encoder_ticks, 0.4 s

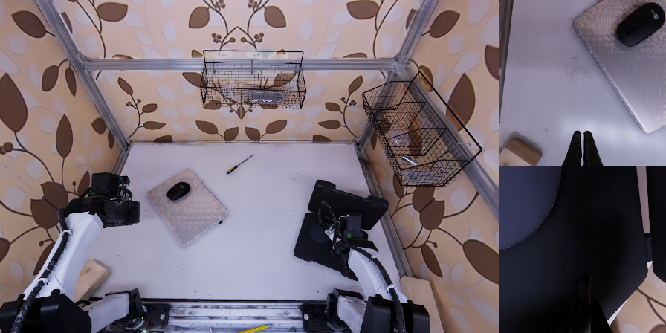R joints -9 60 23 -28 20 -50, 202 -392 34, 32 -38 -87, 51 -70 50, 17. L joints 7 67 56 -55 -1 0, 266 342 158, 41 7 -91, 12 -99 -2, 0. Camera -127 -54 893, 63 1 -77, 0 -100 -1
1944,2734,2306,1726,2273,1480,17,2128,2812,2686,1419,2035,2053,0

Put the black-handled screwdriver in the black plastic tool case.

1935,2740,2277,1792,2260,1477,11,2128,2812,2686,1419,2035,2053,0
